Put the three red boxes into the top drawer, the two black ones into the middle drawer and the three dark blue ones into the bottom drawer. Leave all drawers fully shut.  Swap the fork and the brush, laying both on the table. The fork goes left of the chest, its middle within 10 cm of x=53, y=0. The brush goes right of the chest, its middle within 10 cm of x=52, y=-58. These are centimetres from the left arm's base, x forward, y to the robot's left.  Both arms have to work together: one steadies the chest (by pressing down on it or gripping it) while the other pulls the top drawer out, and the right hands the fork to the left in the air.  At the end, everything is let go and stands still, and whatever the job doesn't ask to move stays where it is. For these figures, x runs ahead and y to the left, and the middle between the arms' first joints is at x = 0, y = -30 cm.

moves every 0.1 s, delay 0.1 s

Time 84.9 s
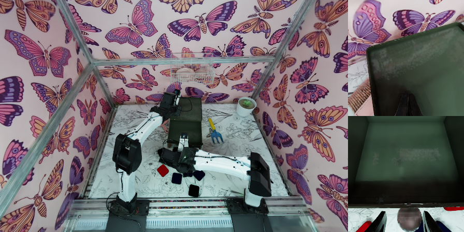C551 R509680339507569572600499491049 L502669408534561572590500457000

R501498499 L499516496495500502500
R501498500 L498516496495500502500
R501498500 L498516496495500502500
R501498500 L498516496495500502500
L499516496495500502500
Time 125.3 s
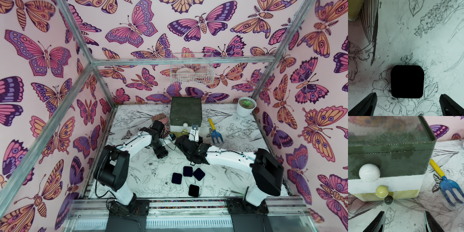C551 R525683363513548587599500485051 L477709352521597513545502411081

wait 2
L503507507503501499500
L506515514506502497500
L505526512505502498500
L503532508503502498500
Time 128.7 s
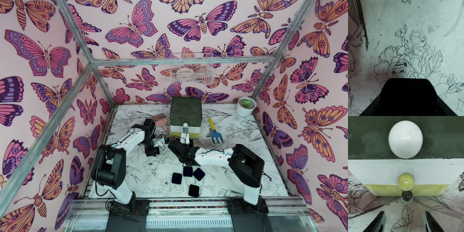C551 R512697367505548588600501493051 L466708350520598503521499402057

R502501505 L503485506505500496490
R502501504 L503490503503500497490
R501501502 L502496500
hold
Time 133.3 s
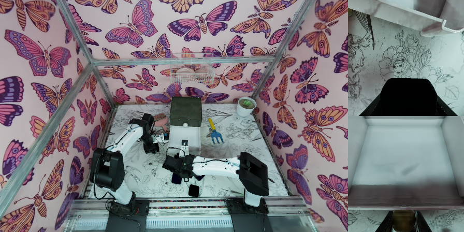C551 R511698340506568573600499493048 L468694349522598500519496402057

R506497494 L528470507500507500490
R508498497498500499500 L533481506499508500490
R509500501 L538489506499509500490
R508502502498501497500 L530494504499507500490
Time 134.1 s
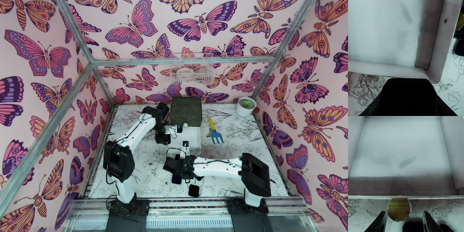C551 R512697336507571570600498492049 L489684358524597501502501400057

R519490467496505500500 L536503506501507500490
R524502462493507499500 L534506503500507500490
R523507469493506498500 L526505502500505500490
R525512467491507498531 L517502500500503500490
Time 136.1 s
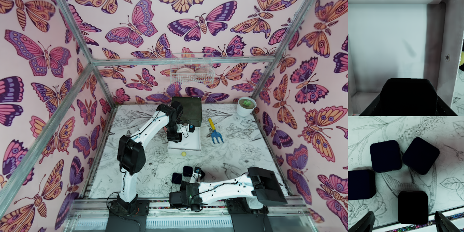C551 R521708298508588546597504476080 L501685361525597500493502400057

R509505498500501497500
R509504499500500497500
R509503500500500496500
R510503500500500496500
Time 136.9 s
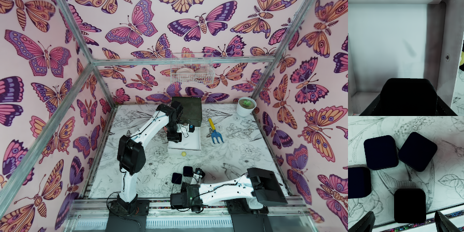C551 R523709297509589545597503475080 L501685361524597500493502400057

R504500501
R502500501
hold
hold
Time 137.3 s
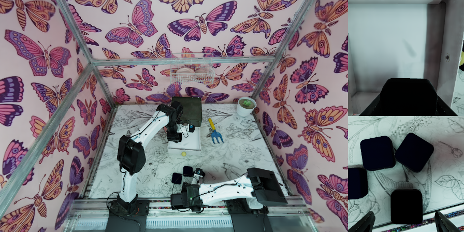C551 R524709297510589545597501475080 L501685361524597500493502400057

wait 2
R497500501500500501500 L501503503502501499490
R493501501500500503500 L501506506505501498490
R491512501500499504500 L502513506505501498490
R489523502500500505500 L501520506505501498490
R492533503500500503500 L501519505504501498490
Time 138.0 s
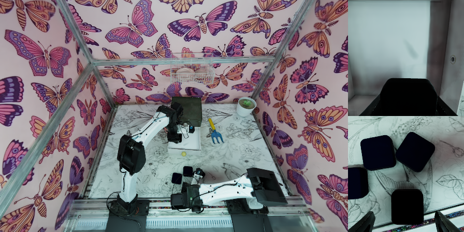C551 R523711297509589545597503475080 L501690361524597500493502400057

R495538504500500501500 L502518505505501497490
R498530504500500500500 L501520503503501498490
R500521504500499499500 L499525501501501499490
R498510503500499500460 L498519499501501500490
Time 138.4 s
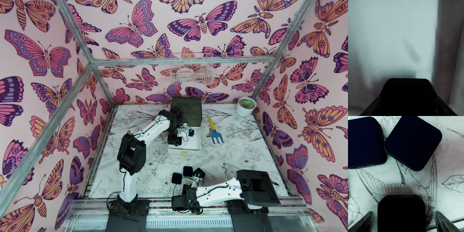C551 R525721297512589545597500475080 L501698361524597500493502400057

R498506503500499499460 L497517498500501500490
R498504503500499499460 L496512497
R498504503500499499460 L496508497499501501490
R501501502500499498460 L497505497499501500514
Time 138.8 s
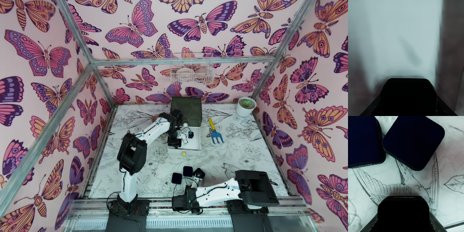C551 R525721297511589545597500475056 L501701360524597500493501400057

R504499501500499497460 L497504498499501500511
R506484501500499496490 L497501496499501501510
R508469502500498494490 L497499495498501501500
R505466503500498495490 L497498495
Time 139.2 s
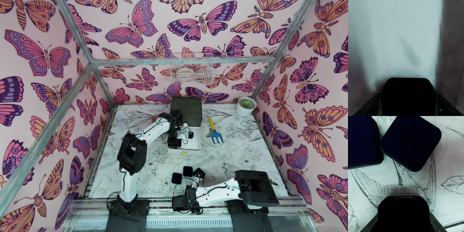C551 R527720297516588545597496475056 L501701360523597499493501400067

R496452512501497500490 L494484491497501502500
R493445521501495502490 L491471488497501502500
R490444535501494503490 L490456493499499501500
R488447546502493503490 L488447496500497501500
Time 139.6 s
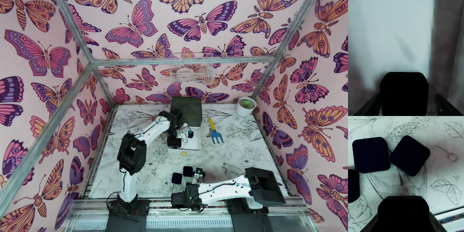C551 R525706300512588545597498478056 L500696359522597497493499400067

R491456547502493501490 L481455498501491501500
R494463543502492500490 L474469497501486502500
R495468536501493500490 L469485493500484503500
R493468537500493500490 L464488495500482504500
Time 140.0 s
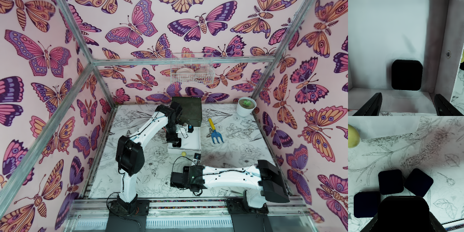C551 R524696314511588546598498480056 L497685360522598501501501400067

R490468540500494501490 L463487496500481504500
R490473535500494502490 L468487498501483504500
R491478536500494501490 L468492498500483504516
R491482537500494501490 L468498497499482505516
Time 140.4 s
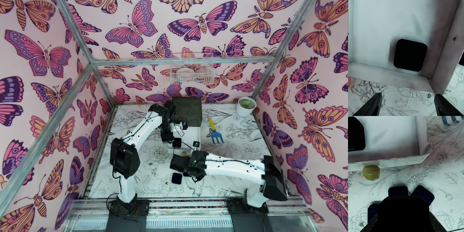C551 R522688325509588547598499483056 L489682360518598505516502401074

R489482540500494502490 L468501496498482505509
R487485544500494503490 L467501496498482506500
R485488545501493504490 L468500496498483506500
R483490545501492505490 L469499496499483505500
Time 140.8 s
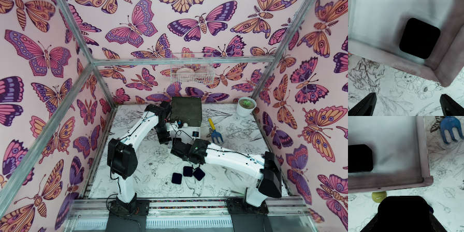C551 R522683337509588547599498485056 L482684360511599504532500405082

R483493545501492505490 L471499496499483505500
R483495542501492506490 L474499496499484504500
R483497538501492506490 L478498496500486504500
R484497530501493506490 L482497496500489503500
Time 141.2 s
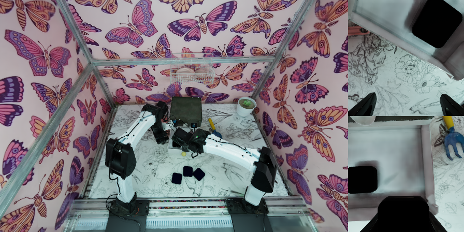C551 R522683349508588547599497489056 L476685361506600503545500410082

R485497526501494506490 L481498495500489503500
R487498523502496505490 L480499496500490503500
R489498523502497505490 L479500495499490503500
R490498522502498505490 L481499496500491503500
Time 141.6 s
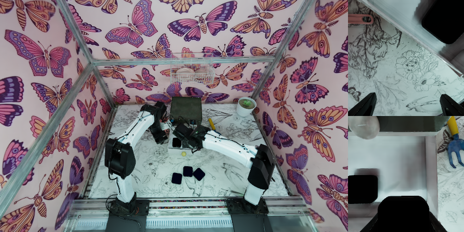C551 R522685353507588547600496492056 L472686361504600503552501414082

R489498521502498506490 L483499495500492503500
R489497520502498506490 L483500495499493502500
R489497520502498506490 L483500495499493502500
R489497520501499506490 L483500495499493502500
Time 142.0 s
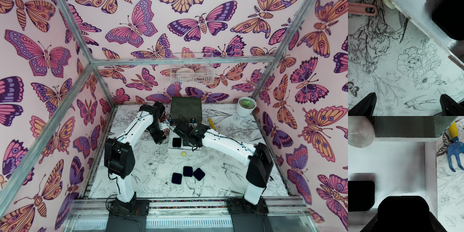C551 R523686356508588546600495492056 L470687361502600502556501417082

R489496518502499506490 L486500494499495502500
R488495515502499506490 L489499494500496502500
R488495512502498506490 L491498494500497501500
R488494512502499506490 L491498494
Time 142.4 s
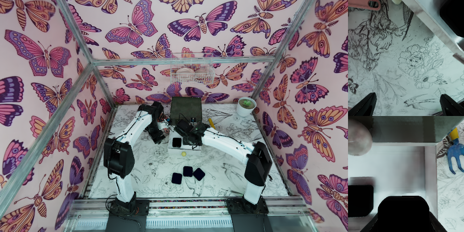C551 R523686357508589546600495492056 L468687361501600502559501419082

R488494512502499507490 L492498494
R488495512502499507490 L492498494
R490496510502499506490 L493497496
R492497507501499504490 L496496499
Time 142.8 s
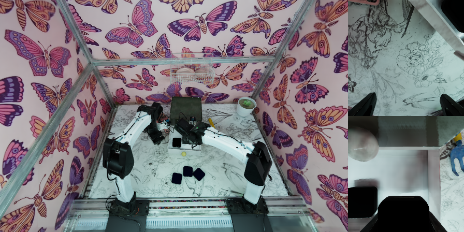C551 R522685359504588547600499492056 L467687360500600501560501420082

R495498503 L498498500
R497499501
hold
hold
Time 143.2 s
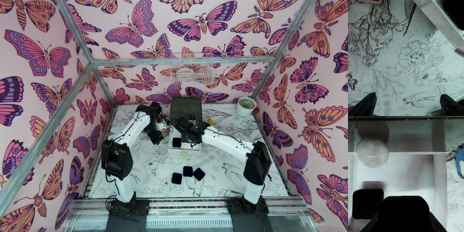C551 R520685360502588547600501493056 L466687360500600502560502420082

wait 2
R503502500501500500490
R504504500502500501490
R503515501
R503523500
R502525500
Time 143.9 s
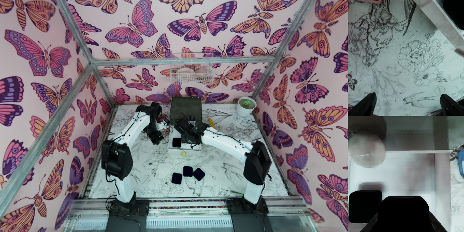C551 R520690360502588547600501493056 L466687360500600502560502420082

R501526501
R501526500501501500490
R502525500
R503522498500501499490
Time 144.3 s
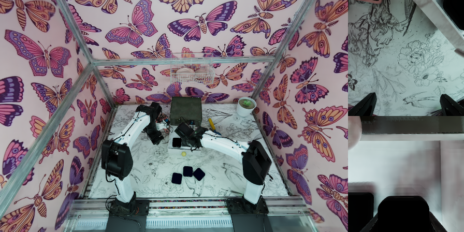C551 R520697360501588547600502493056 L466687360500600502560502420082

R506522496499501497490
R507516496498501497490
R507511496498501497490
R507508496499501497514
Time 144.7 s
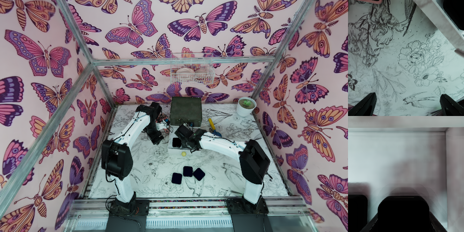C551 R521700360502588547600501493056 L466687360500600502560502420082

R507508496499501498510
R506508496499501498509
R506508496
R506507496
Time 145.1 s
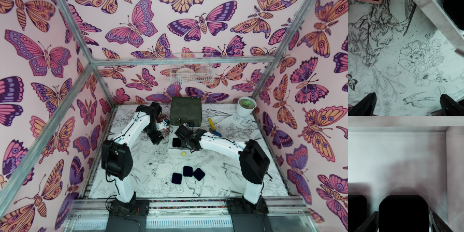C551 R521700360502588547600501493066 L466687360500600502560502420082

R507507496
R506503497
R503496499
R508484495498500497500
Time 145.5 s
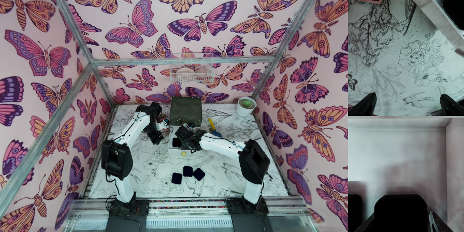C551 R521702360503589546600500493066 L466687360500600502560502420082

R514472491497500495500
R511454492499502497500
R506439495503503500500
R500443483509503502500
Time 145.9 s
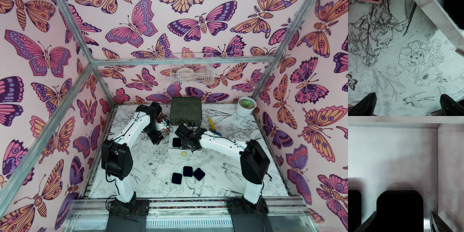C551 R523695359506590543600496493066 L466687360500600502560502420082

R499454468514503502500
R500471464512503501500
R495484462513503501490
R492490467515504502490
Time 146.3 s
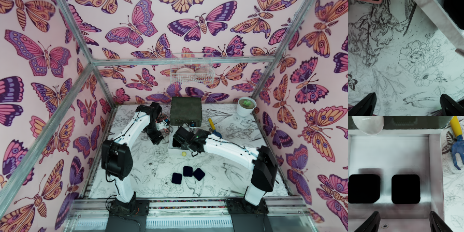C551 R520686349504585553600500493062 L466687360500600502560502420082

R491492470515504503494
R482495474516503505500
R480497483515504507500
R481501488514504507500
